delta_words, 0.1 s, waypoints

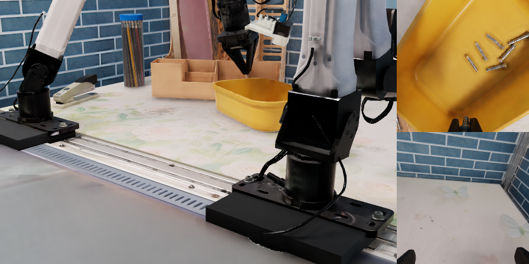R 392 174 849, 70 19 69, 72 -15 -68, 94. L 104 183 1070, 23 97 10, -37 18 -91, 8. Camera 296, 0 30 96, 100 0 0

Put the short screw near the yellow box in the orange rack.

R right 0 tipaway 0 L right 7 down 1 away 24 cw 1 tipleft 1 close 8
